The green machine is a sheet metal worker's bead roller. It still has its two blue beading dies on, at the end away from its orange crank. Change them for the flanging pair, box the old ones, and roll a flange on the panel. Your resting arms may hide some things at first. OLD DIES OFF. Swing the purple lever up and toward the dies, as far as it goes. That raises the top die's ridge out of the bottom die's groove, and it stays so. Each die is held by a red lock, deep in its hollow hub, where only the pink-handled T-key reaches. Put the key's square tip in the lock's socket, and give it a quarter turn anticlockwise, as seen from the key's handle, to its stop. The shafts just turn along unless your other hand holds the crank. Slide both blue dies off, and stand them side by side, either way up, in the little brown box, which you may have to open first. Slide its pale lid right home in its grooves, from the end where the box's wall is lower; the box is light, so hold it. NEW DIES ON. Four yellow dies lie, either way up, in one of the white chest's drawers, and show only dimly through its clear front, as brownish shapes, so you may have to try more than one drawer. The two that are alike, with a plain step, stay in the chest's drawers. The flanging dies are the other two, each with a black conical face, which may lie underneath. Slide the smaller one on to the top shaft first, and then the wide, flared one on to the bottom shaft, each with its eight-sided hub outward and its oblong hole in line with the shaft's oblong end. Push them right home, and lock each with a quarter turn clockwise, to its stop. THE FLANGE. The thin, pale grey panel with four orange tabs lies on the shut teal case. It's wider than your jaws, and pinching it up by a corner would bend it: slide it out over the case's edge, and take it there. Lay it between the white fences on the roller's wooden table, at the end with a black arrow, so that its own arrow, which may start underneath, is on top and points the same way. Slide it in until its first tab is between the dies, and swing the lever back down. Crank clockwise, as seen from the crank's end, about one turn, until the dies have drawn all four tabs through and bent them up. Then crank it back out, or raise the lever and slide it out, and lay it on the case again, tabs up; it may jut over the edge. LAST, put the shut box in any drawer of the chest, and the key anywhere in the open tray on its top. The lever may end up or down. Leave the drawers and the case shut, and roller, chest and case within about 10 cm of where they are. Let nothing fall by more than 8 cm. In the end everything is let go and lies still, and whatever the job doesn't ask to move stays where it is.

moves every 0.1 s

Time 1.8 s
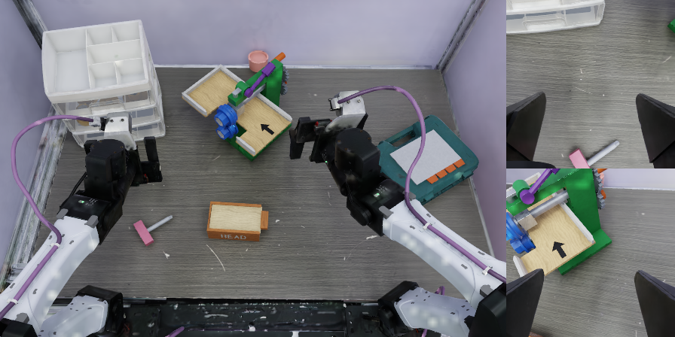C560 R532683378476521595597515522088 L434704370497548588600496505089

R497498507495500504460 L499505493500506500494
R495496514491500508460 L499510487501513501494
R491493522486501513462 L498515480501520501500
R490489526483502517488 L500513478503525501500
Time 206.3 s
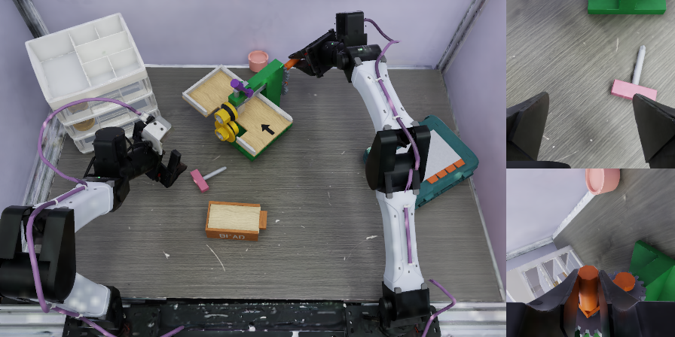C560 R528704446456560567543580458018 L453722383561543567572505431082

L542526468495531499500
L536523471494525498500
L529521478494518498500
L524519483495513498500
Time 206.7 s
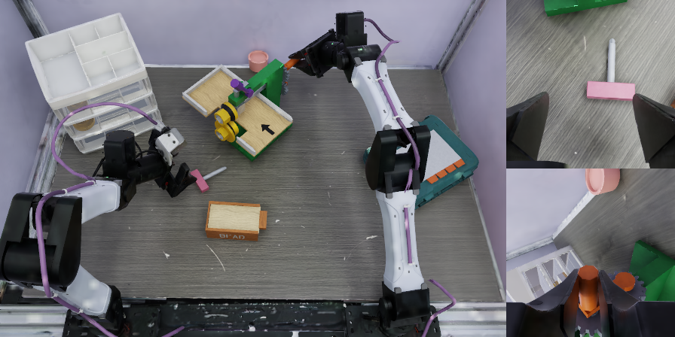C560 R528704446456560567543580458018 L460727379572543554558505419082

L520519486495510498500
L519517488495508498500
L518515489495507498500
L518515488495507498500
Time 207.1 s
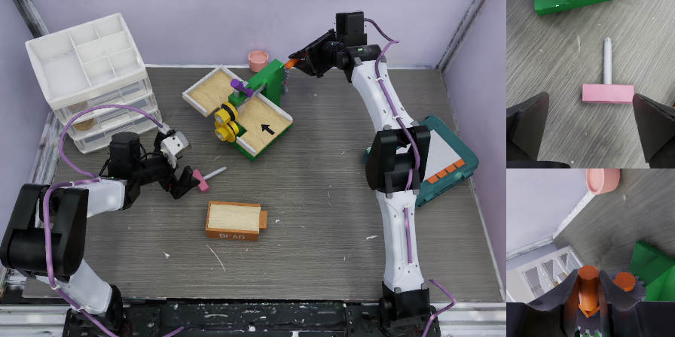C560 R528704446456560567543580458018 L462730380573544552556505417082

L517516488495506498500
L516515488495506498500
L514512488495505498500
L513511486494505498500
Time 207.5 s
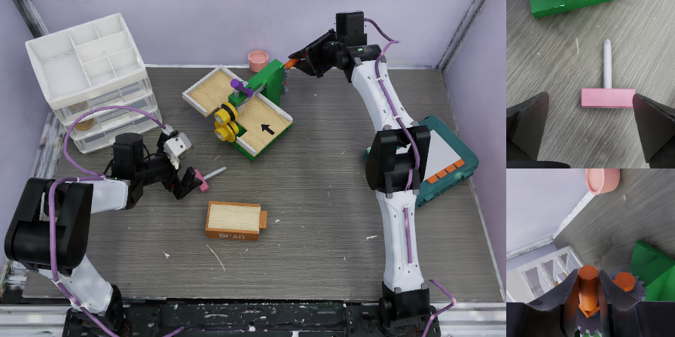C560 R528704446456560567543580458018 L463732380574543552555506417082

L512510486494505498500
L512511485493505498500
L512511484493505498500
L510510485493504498500
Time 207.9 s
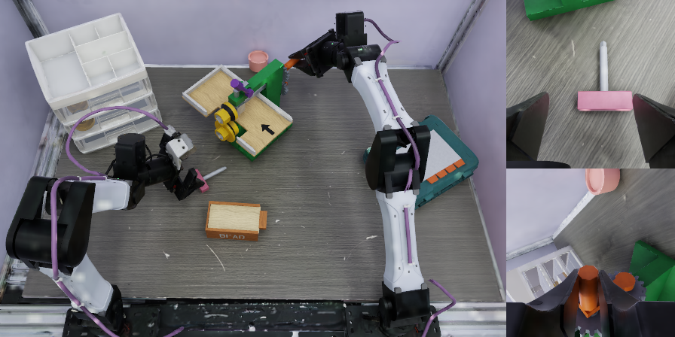C560 R528704446456560567543580458018 L465732380575543550553505415082

L506508488494503498500
L502507490494501499500
L500507492495500500500
L500506493496500500500
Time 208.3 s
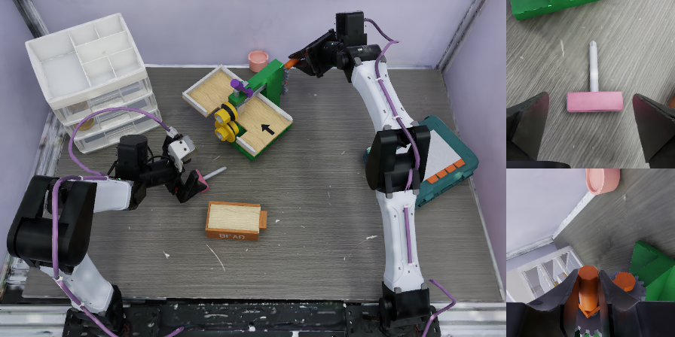C560 R528704446456560567543580458018 L466733378577543547552502414082

L500504496
L500502498
hold
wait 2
L502506502
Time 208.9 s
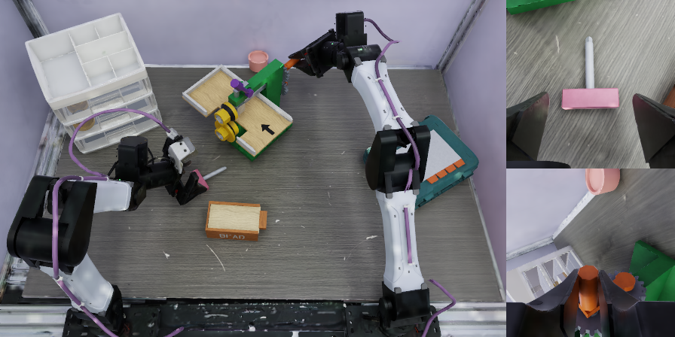C560 R528704446456560567543580458018 L466734377577544546552500414082

L504513503
L506517505
L506515507
L505508511505499500500
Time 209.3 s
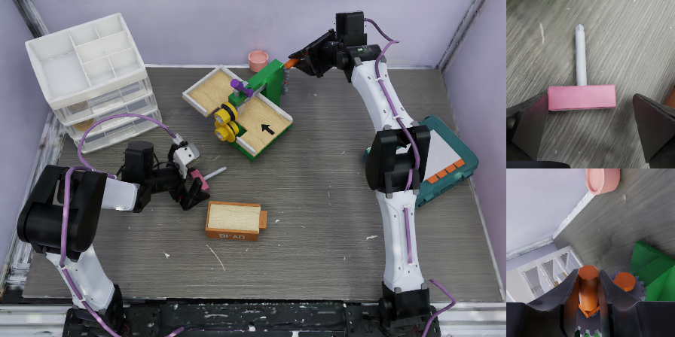C560 R528704446456560567543580458018 L468741375578546543550496414082

L505504513506498500500
L502502511505498500500
L500501509503497501500
L498501507502497501500
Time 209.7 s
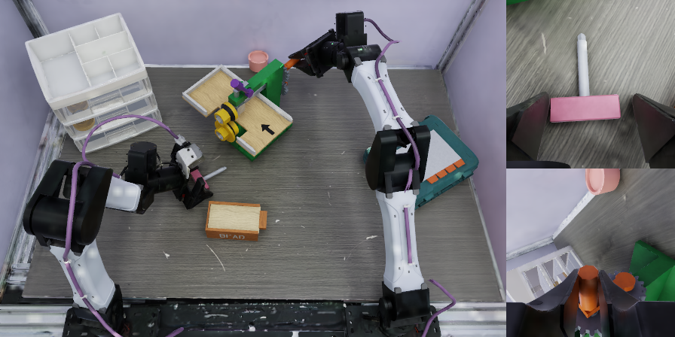C560 R528704446456560567543580458018 L470742377578544544549499413082

L497501506501497501500
L497501506501497501491
L497501506501497502491
L497501505501497502493
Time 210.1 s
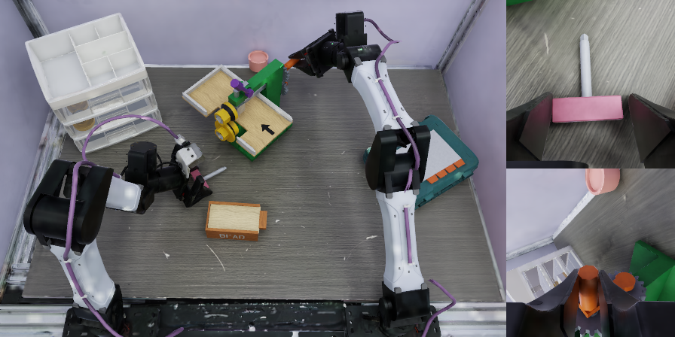C560 R528704446456560567543580458018 L470742378578544545550499414074

L498501504
L498501503
L498501503
L498501502501499501477
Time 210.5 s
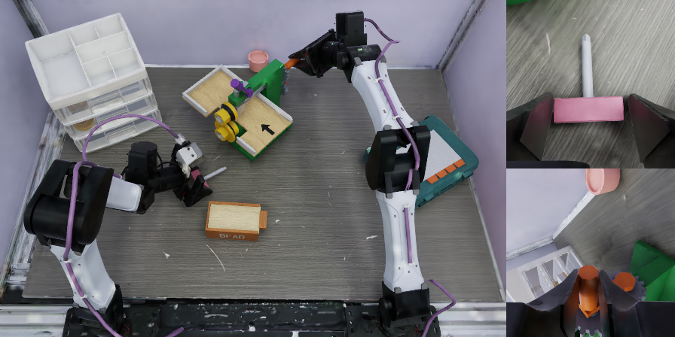C560 R528704446456560567543580458018 L470742378577544546551500414071

L498501502501500501477
L498501501501500501484
L499501501501500501488
L499501501501500501488
L499501500500500500488
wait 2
L499483500
L499465499
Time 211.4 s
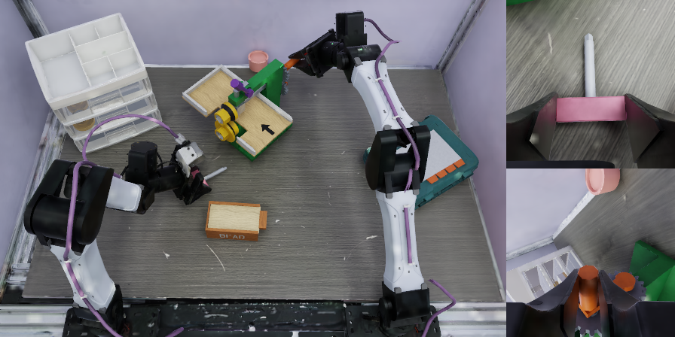C560 R528704446456560567543580458018 L469742378577545546552499415064

L495452498493498495490
L494440498488496490490
L494439499484494485490
L493446493479493482490
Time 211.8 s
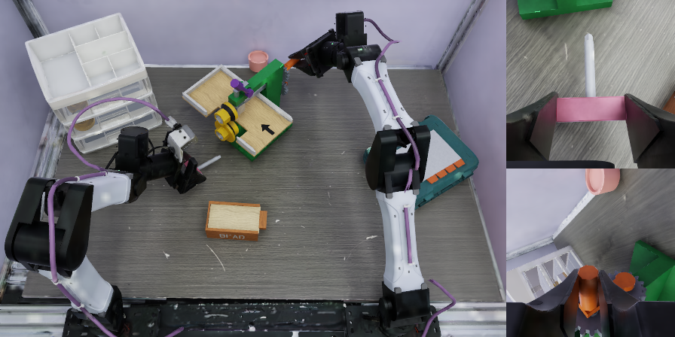C560 R528704446456560567543580458018 L466729380575546548557491419064

L494452487476494479490
L496452484475495478490
L496447486476495477490
L497443487477495477490
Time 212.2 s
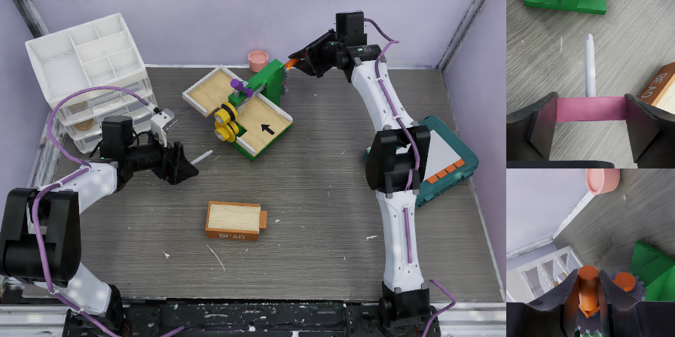C560 R528704446456560567543580458018 L462720378577545546562465430064

L498441487478495477490
L497441486478494477490
L501443488479495477490
L503444491479495478490
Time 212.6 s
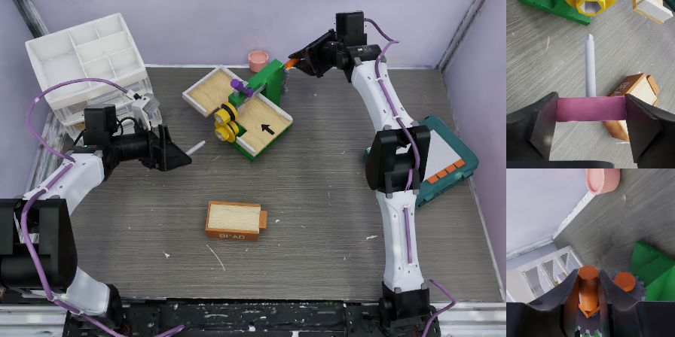C560 R528704446456560567543580458018 L459710378579542545561443445064

L509454496485498482490
L512463499491500486490
L513473500496502490490
L514478500497503491490
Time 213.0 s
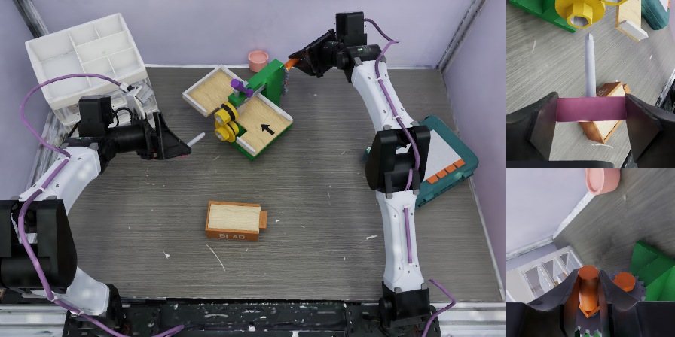C560 R528704446456560567543580458018 L460704379580540545559433454064

L514480502499503493490
L515480503501503493490
L515479505502503494490
L512478506503503494490
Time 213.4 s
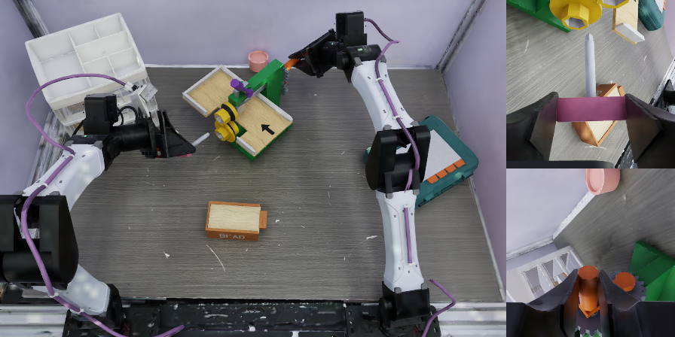C560 R528704446456560567543580458018 L463705379581540542557430457064

L509478506504502495490
L506479504505502495490
L506479502505502495490
L506479502505502495490
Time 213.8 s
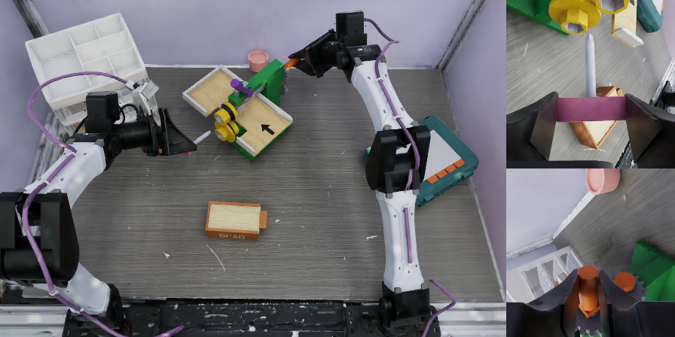C560 R528704446456560567543580458018 L463704380581540543557430457064

L506480501504502496490
L505481500504503496490
L505483499504503497490
L503487498503503497490
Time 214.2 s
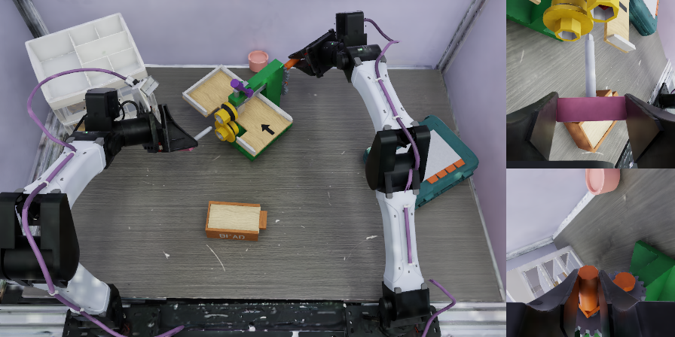C560 R528704446456560567543580458018 L464701381582537543555430455064

L502491498502502498490
L501494498
L500496499
hold
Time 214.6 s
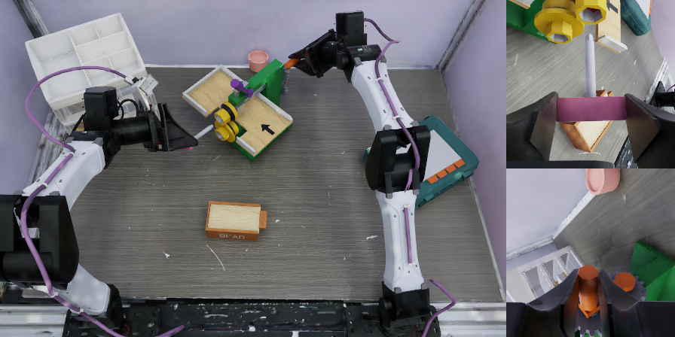C560 R528704446456560567543580458018 L465699381584535542553429453064

hold
hold
L499502500
L499502500
L499502500
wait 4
L503501503
L506500506
L509499509
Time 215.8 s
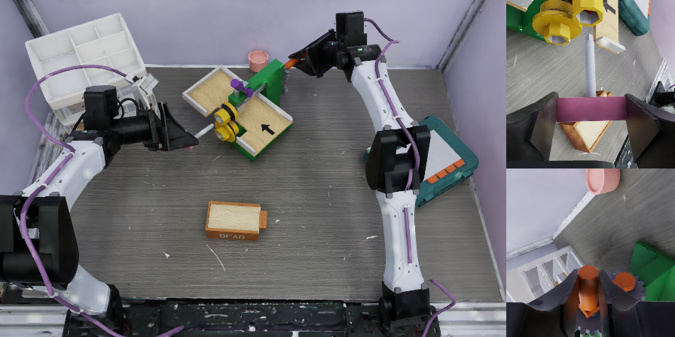C560 R528704446456559567543580458018 L466698381584534542552430452064

L510499511
L507503510
L503508509498498501490
L500510507497497501490
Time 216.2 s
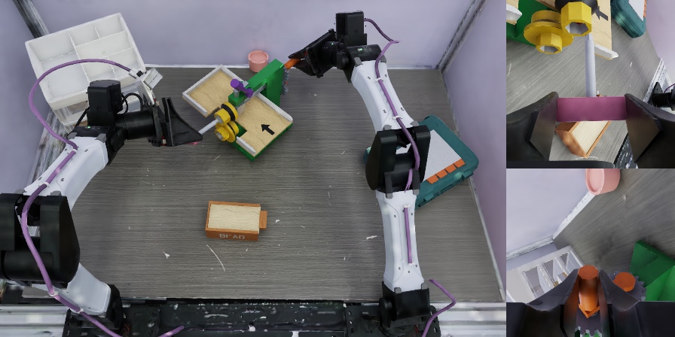C560 R528704446456559567543580458018 L468696382585533541551430451064

L502510509498498501490
L504509511498498501490
L504509510498498501490
L505509511
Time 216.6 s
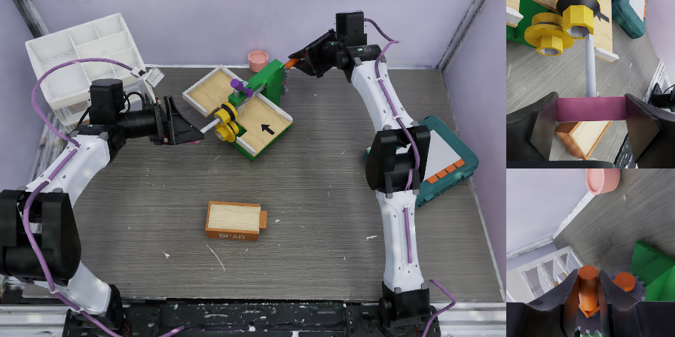C560 R528704446456559567543580458018 L469696383585533541551429451064

L506508511
L505508511
L503508510
L501508509499498502490
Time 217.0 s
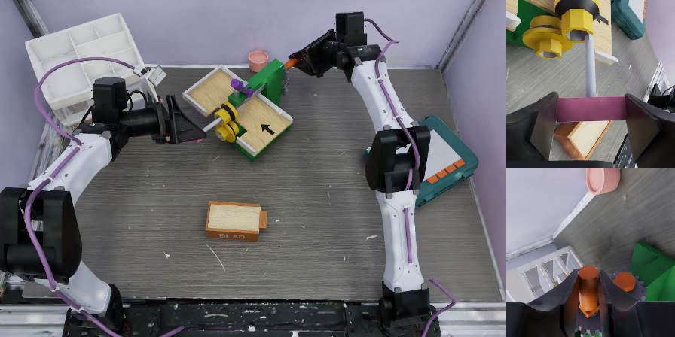C560 R528704446456559567543580458018 L470696384585533541551429452064

L501509509
L501508509
L501509509
L501508508
